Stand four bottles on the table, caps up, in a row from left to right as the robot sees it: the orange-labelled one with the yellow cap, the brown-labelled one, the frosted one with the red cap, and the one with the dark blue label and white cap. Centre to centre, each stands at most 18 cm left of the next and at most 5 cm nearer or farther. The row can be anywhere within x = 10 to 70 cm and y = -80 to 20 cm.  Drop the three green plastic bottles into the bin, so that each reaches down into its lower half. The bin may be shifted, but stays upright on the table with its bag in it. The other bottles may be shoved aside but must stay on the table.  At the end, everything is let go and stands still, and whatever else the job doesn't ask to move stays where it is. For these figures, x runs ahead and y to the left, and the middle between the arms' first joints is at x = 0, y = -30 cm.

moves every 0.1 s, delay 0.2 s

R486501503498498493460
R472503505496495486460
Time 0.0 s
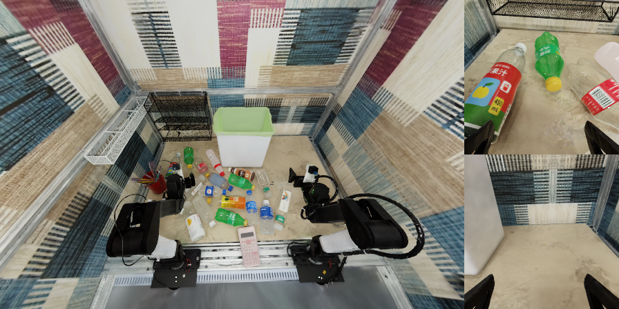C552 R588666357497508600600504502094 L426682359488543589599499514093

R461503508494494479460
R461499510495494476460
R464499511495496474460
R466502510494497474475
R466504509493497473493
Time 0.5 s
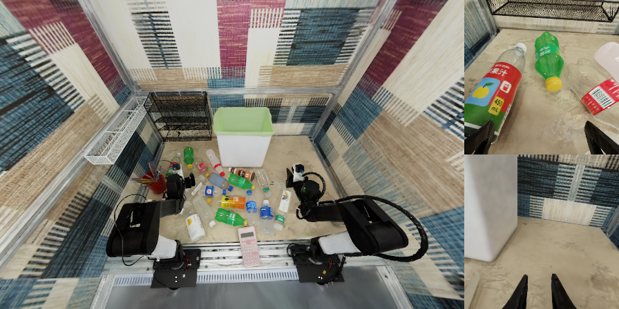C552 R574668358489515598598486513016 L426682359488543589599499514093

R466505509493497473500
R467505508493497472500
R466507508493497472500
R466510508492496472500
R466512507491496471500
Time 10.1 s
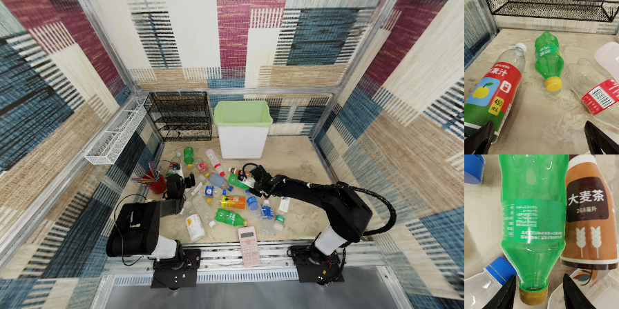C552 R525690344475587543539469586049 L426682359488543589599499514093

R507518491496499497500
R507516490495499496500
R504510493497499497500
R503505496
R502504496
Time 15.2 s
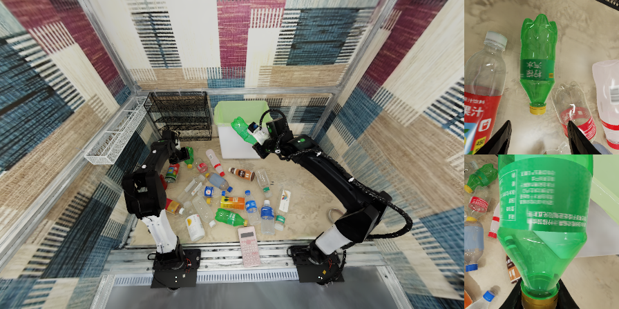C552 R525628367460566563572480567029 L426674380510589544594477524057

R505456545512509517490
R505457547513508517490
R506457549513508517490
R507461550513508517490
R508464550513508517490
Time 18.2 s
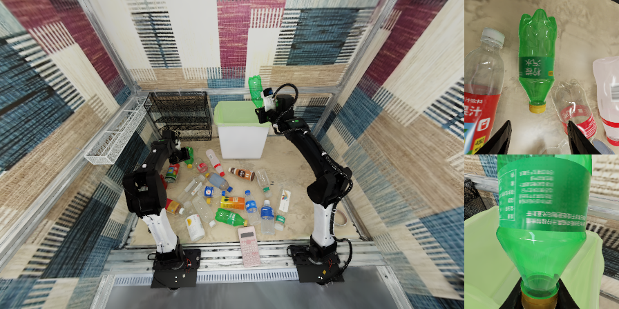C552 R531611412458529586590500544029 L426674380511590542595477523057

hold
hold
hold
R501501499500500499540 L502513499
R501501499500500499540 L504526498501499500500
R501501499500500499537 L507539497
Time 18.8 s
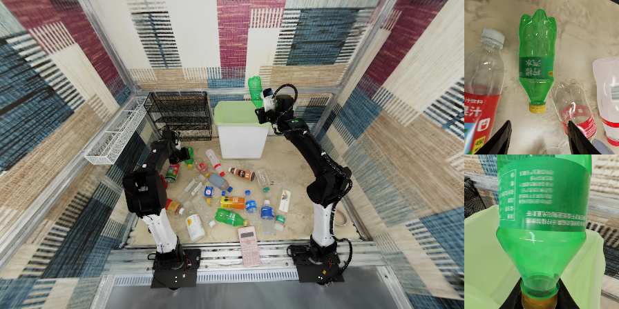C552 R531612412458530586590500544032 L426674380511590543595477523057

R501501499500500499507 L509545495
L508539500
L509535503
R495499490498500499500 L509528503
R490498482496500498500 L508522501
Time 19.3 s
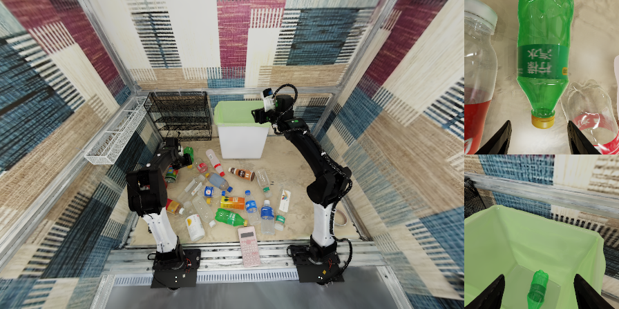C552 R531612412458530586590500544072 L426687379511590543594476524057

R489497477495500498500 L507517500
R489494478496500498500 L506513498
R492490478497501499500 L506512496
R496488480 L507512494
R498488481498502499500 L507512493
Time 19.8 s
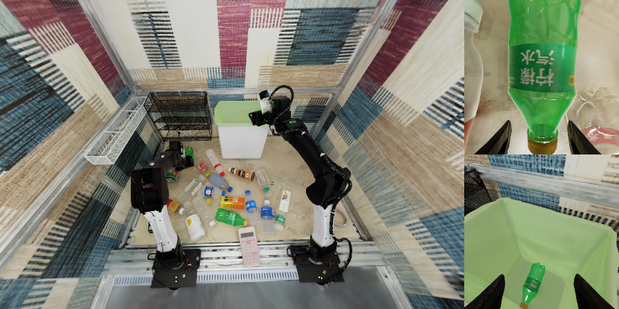C552 R527614409457534583589500546072 L427693381511588545594476523057

R497489481 L507512493497500500500
R497490482 L506513492497500500500
R497490483498502500500 L506513492497500500500
R498491483 L506513492496500500500
R498491485498502500500 L506512492497500500500
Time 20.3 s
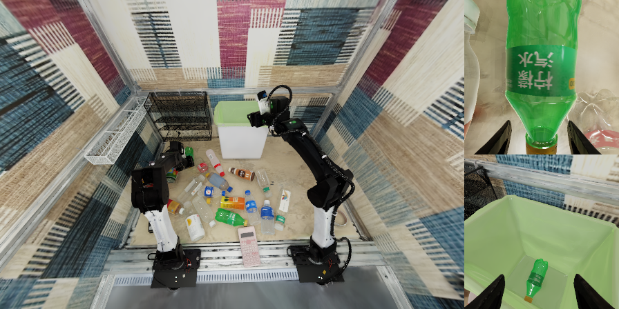C552 R525612405457537583589500546072 L428693382511588546594476524057

R499490487 L506511492497500500500
R501489489 L506509493
R502488490 L506508493
R502486491 L506509492497501500500
R502486491 L505508493
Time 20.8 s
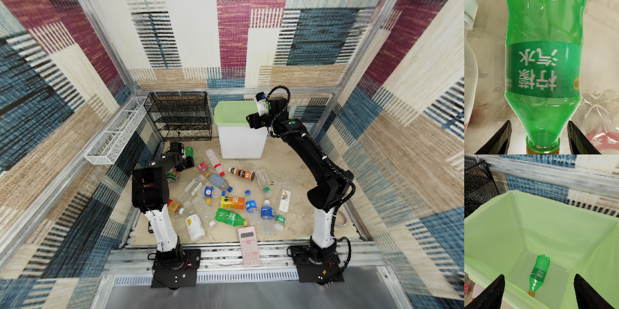C552 R524614402458539582589500546072 L428695382511588546594476524057

R502486491 L503505495
R501486492 L501502498
R501490495
R500498499
R500504501
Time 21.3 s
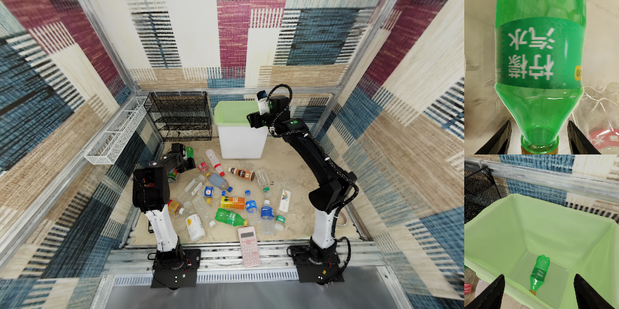C552 R524610400459538583590500545072 L429696380511589544594476524057

R499505502
R499504502
R499504502
R499503502
R499503502
R499503502
R499503502
R499503502
R499503502 L500501499500500500460
R499502502 L500500499500500500460
R499502502 L500500499500500500462
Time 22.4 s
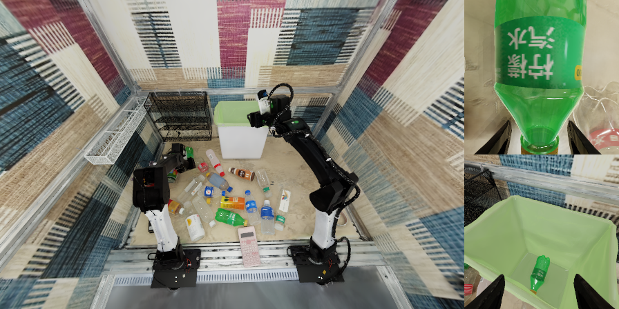C552 R525609400459538583590501544072 L429697380511589544594476524048

R499503501 L500499500500500500473
R499504501 L500499500500500500473
R499504501 L500499500500500500473
R501504492498499499480 L497484499
R503504482497499498480 L495470498
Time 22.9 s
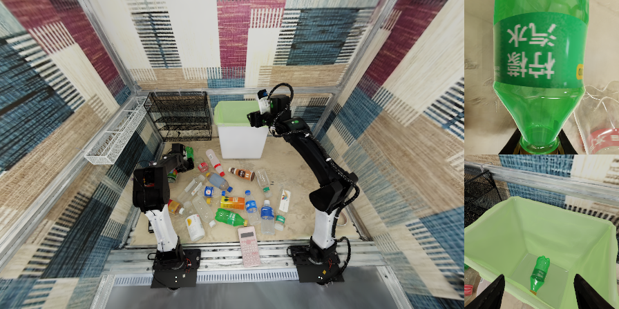C552 R525609400459538583590501544072 L429697380511589543594476524028

R504504473496499498489 L493456498
R504497466497498498500 L492443499
R504485462499499499500 L490432501504500501490
R504481462501499500500 L488428502505500501490
R502489464500500500500 L494429498508502502490
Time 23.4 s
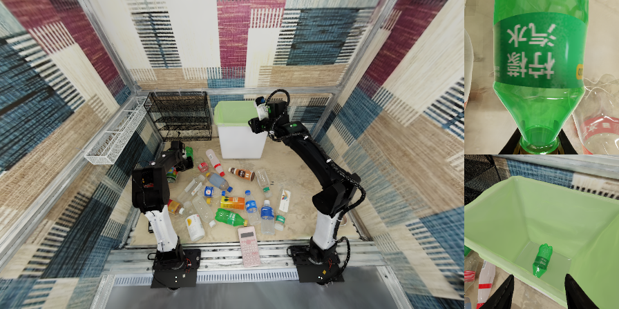C552 R524616395459545579589501546053 L429691378512591539594477525028

R500500467498500499500 L501434492511503503490
R498505471497501499500 L506438488512505504490
R497508475497501500500 L512439489514505504490
R497509477497501500500 L517442490515506504490
R497508478498501500500 L521447490515507504490
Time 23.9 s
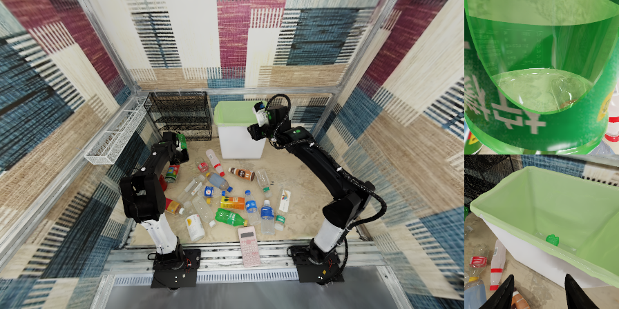C552 R522617383458549576588500548053 L428670377510588546595477522027

R496507480499501501500 L522447494515507505490
R495507482500501502500 L522445498516506505490
R494505484500501502500 L522444501517506505490
R493504487501501503500 L523443502518505505490
R493504488501501503500 L522440505519505504490
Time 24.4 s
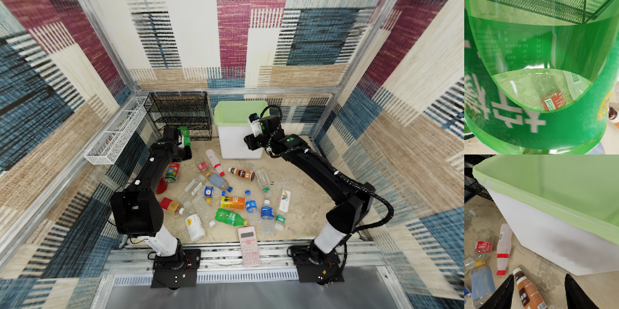C552 R518628376459556571587502549053 L438655373511582556597479512027

R493506488501501503500 L522437507520505504490
R491507488500501503500 L523434511522505504490
R490508489500501503500 L524431512523505504490
R491506491501501503500 L521434512522504503490
R489513492500501503500 L520434513522504503490
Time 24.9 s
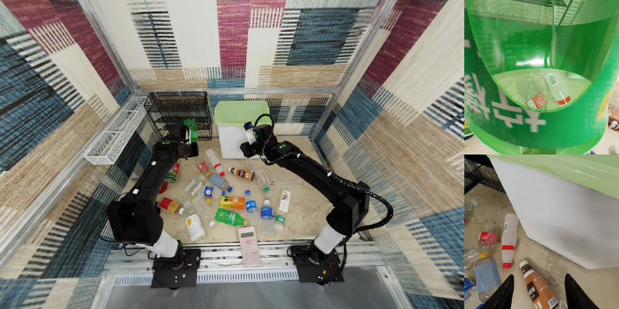C552 R513636372458560568587504550053 L449644373513576564598482501027

R486520492498500502500 L520434514522503502490
R483526493497500502500 L522434517522504502490
R480533495496500501500 L524435520522504502490
R479539498494500501500 L524441524522504502490
R478540500493500500500 L525450529520504502490
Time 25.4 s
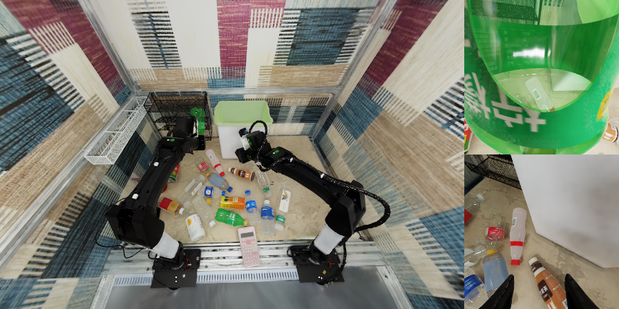C552 R507643368456562565586507551053 L459629376516565574599486492027

R477536503493500501500 L526459532518504502490
R475531504493499501500 L526460534518503502490
R472523508493498503500 L526460535519503502490
R470518510493498504500 L526458536519503501490
R471520509492498503500 L526459537520503500490
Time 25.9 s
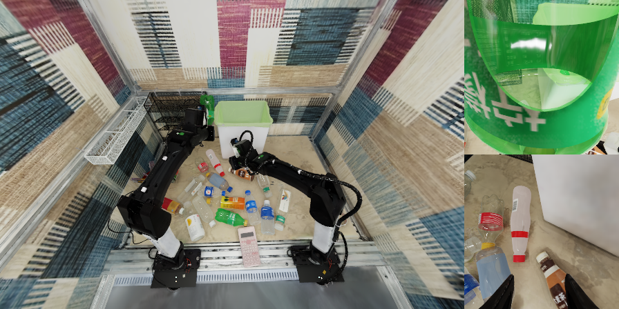C552 R498661368458570558586509551053 L471620386519555582598490484027

R471525507490497502500 L526461537520503500490
R472529505489496501500 L527465536520503500490
R473530505488496501500 L527465537521503499490
R482521500490497500500 L526467535521503499490
R491511495493498500500 L522467531520502498490
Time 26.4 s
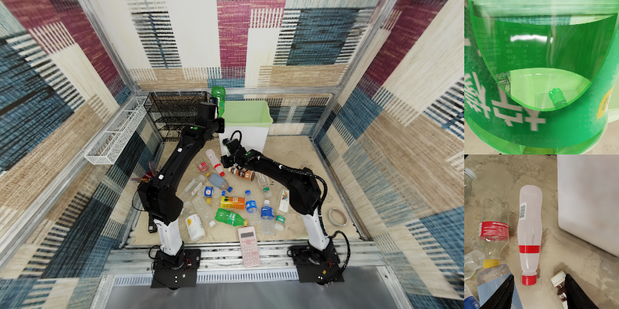C552 R486671375455573551584516551053 L482616399522544587597494478027

R499502492495499500500 L518466526519502498490
R499497493 L511465517516501498490
R499495495 L508465514516501498490
R498495496 L508466513515501497490
R498494497 L508468513515501497490
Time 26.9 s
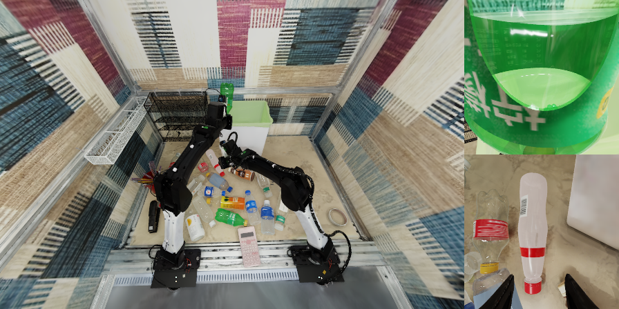C552 R483676375455577545584519551053 L490617408525536590597497474027

R498494498 L509471513514501498490
R499496499 L508473511513501498490
R500496499 L508472511513501498490
R501496500 L507471510513501497490
R501496500 L506470510513501497490
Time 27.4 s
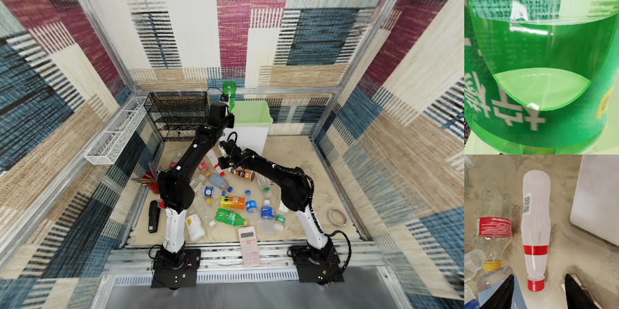C552 R483676374454577544583520551053 L493617412526530592596498473027

R501496501 L504470507512501498490
R501496501 L503470505511500498490
R500496500 L502471503510500498490
R501497500 L502471503510500498490
R501497500 L501472503509500498490
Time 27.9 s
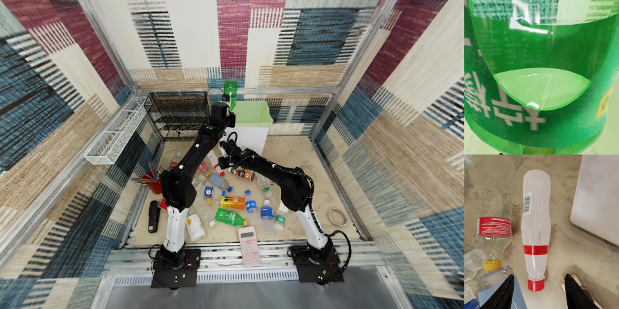C552 R483676374454577544583520551053 L494616414527527592596499472027

R500496500 L501472503509500498490
R501497500 L500476502508500498490
R500497500 L500484501506500499490
R501498500 L500493500
L500497499
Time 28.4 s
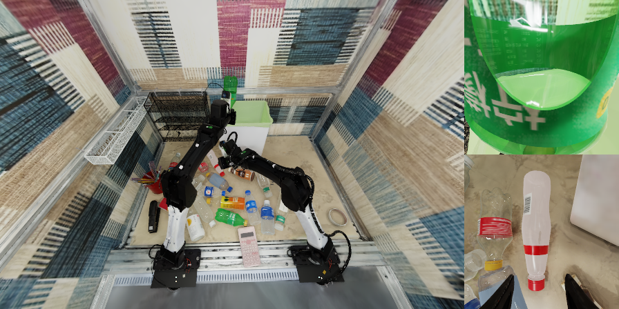C552 R483675374454577544583520551053 L495610415527521594596499472027

R500502500
R500503500
R501503500 L500501499
R501503500 L500501499
R501503500 L499501499
R500503500 L499501499
L499501499
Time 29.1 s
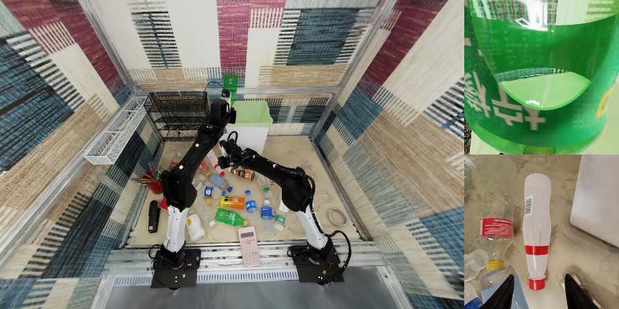C552 R483675374454577544583521551053 L495609415527518594596499472027

L499502499
hold
L500502499
hold
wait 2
R501504488497498494460 L499499499499500500540
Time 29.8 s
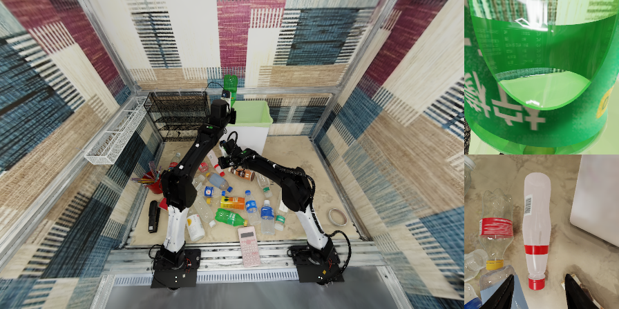C552 R483675374454577544583521551053 L495610415527519594596500472027

R503507475494497488460 L499499499500500500540
R502508471492497484479 L500498499500500500537
R500505474492497482500 L500497499500500499508
R501518485494498486500 L499497499
R507543493494500487500 L500497499
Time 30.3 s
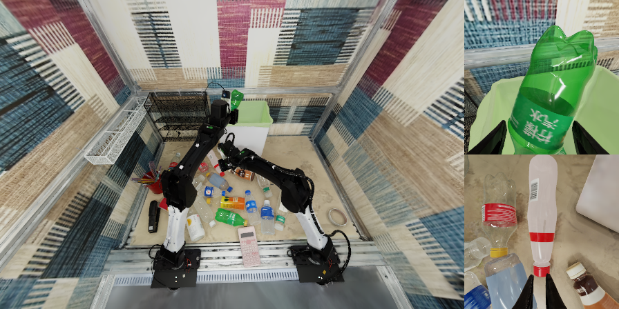C552 R482674368458581540583517553013 L495610415527520594596500472069

R512560495493501488500 L490492490495498495500
R510561498494501490500 L481488481490495492500
R505550501496500493500 L472485473485493487500
R502537504499500495500 L468481468484491485500
R500529505500500497500 L463484467483490483490
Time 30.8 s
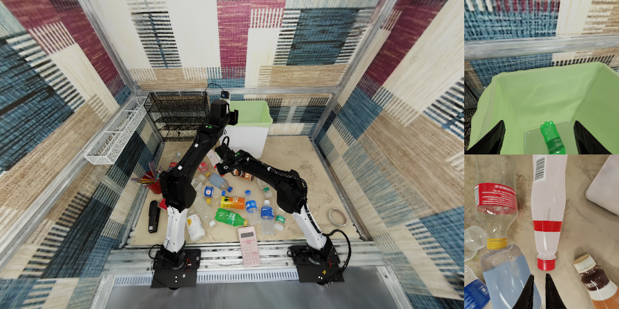C552 R481681364464587535583513553013 L494611412527525593596495474071

R501528504500500497500 L461492468481489482490
R502528503499501496500 L463502468479490482493
R503529502499501495500 L466507468479490482500
R504526502499500495500 L478509477484493487500
R504524501498500495537 L480507478485494488500
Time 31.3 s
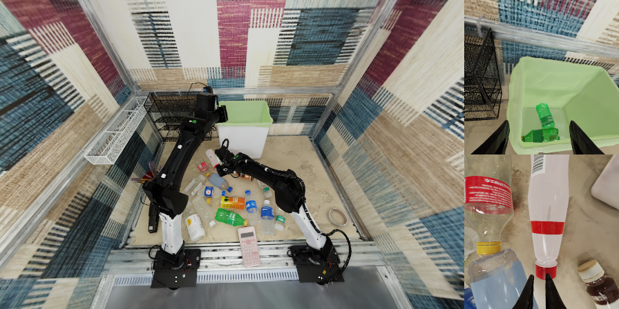C552 R480685365464586536583513554013 L481604400521538590596472489061

R504522500498500496537 L482506480486494488500
R504522500498500496520 L481505480487494488500
R504521500498500496500 L484502484490495491500
R504523500498500495500 L490500489494497494500
R504523500498500496500 L495498494497499496500
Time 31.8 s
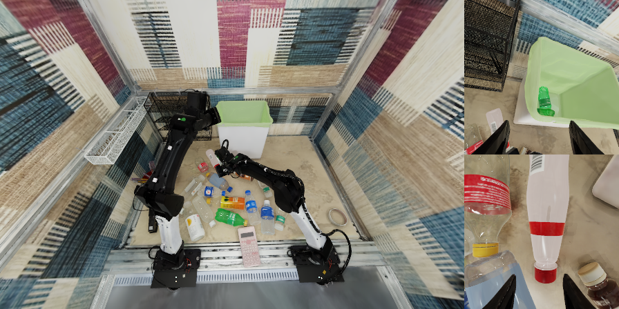C552 R480686366464586536584513553049 L474607393520551584591458503061

R503521501499500497500 L497499497
R502516501 L496498498
R501515501 L496497499
R502516501 L496496499
R502517501 L497496499
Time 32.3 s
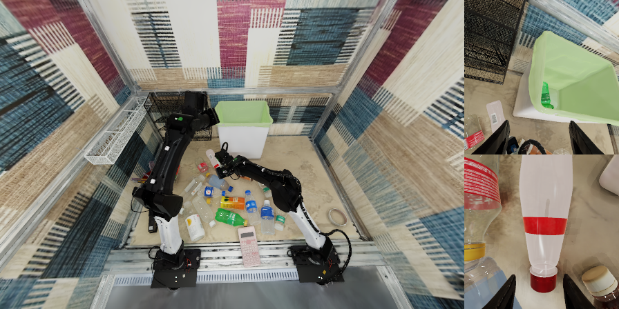C552 R480692366465587535584512553050 L473608391521553582589455506061

R502518500 L499496499
R502519499 L500497500
R503518499499500497500
R504516498498500497500
R504515498498500497500 L500503501
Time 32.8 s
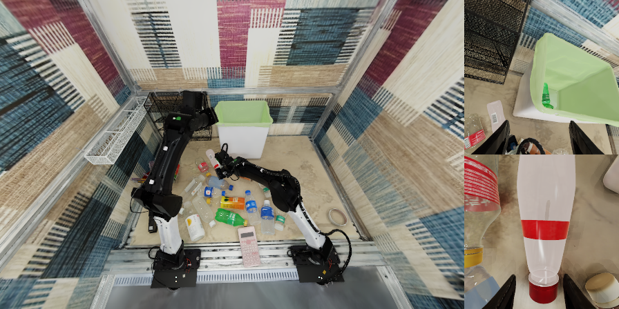C552 R480694366465586536584512553050 L472606390521553582589454506061

R504514497498500497500 L500504501
R505514497498500496500 L500503501
R505514497498500496500 L500503501
R505513497498500497500 L500503501
R504511496498500497500 L500503501
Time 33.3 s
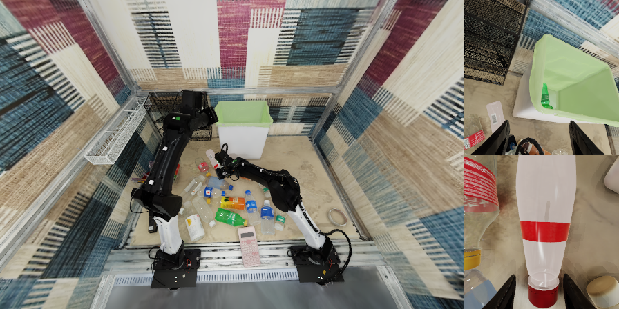C552 R480695367465586536584512553050 L472606390521552583589454506061

R504508497498500497500 L500503501
R503506497 L500503501
R503504497 L500503501
R502502498 L500503501
R501501498 L500503501
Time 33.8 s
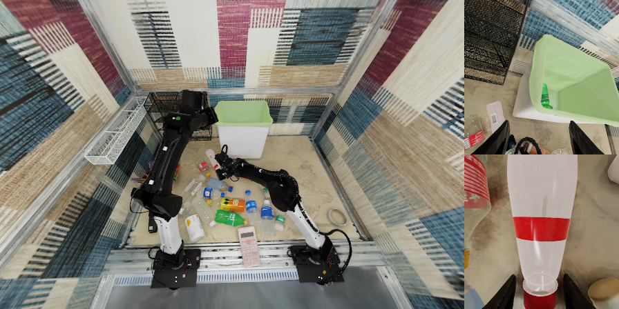C552 R480697367466587536584511553050 L472606390521552583589454506061

R502501498 L500503501
R501501498 L500503501
R501501498 L500503501
R501501498 L501502501
hold
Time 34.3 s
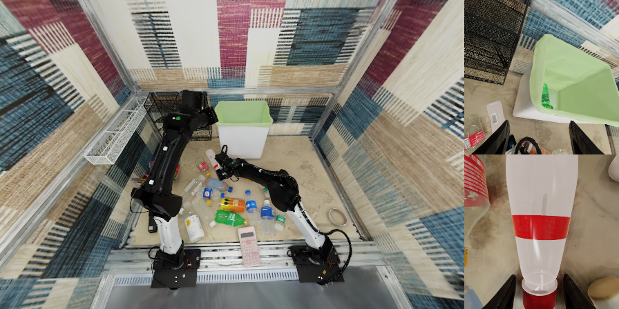C552 R480697366467587535584510553050 L472606390521553582589454506061

hold
hold
R500501499500500500460
R500501499500500500460
R498500499500500501470
R497500499499499502472
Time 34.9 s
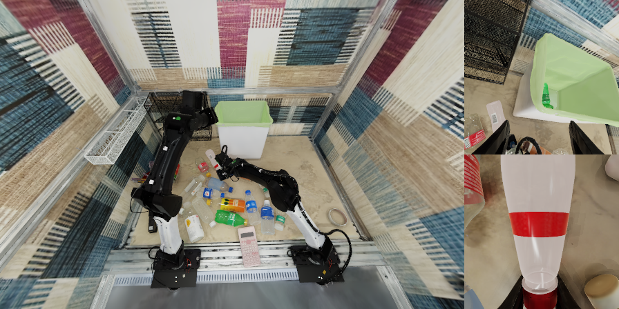C552 R481698366469588536584508553030 L472606390521553582589454506061

R497500499499499502472
R497500499499499502472
R499485499
R501470498
R503455498
R502456500
R501445502503500504490
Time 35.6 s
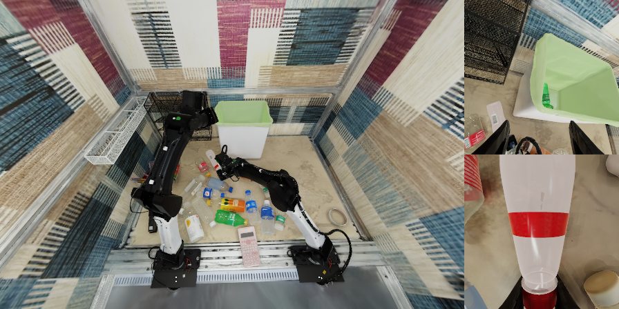C552 R482697365470589534584508553030 L472606390521553582589454506061

R500433505505501505490
R500419506506501507490
R497424509508501508490
R496434510508500509490
R501439508511495504490
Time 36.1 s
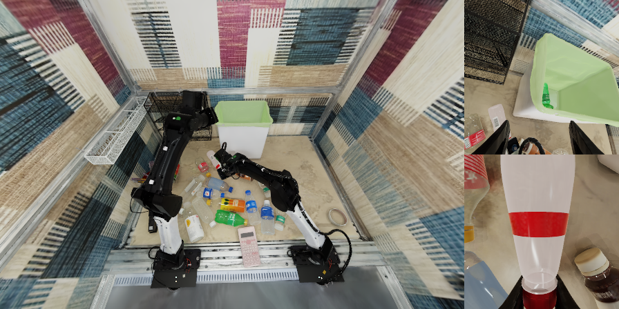C552 R485691363475592528585507553030 L472606390521553582589454506061

R504437506514490499490
R509433507517486495490
R512427508520484492490
R516426508521483491490
R520428509521482489490
